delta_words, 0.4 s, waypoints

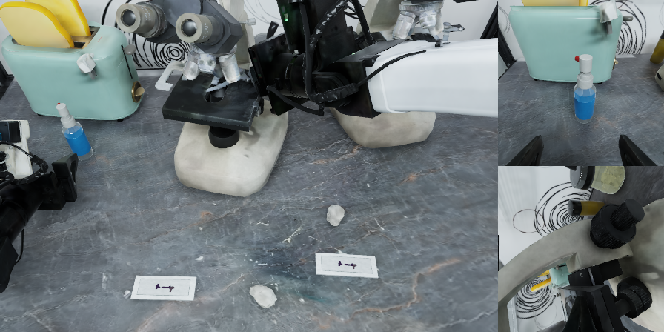R 5 364 521, -47 47 75, 30 88 -37, 0. L -341 477 439, 4 23 97, 100 -1 -4, 71. Camera 553, -1 75 66, 100 2 0

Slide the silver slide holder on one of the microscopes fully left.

R left 13 down 3 near 6 tipnear 2 ccw 2 tipleft 1 open 1 L away 1 tipaway 0 open 1
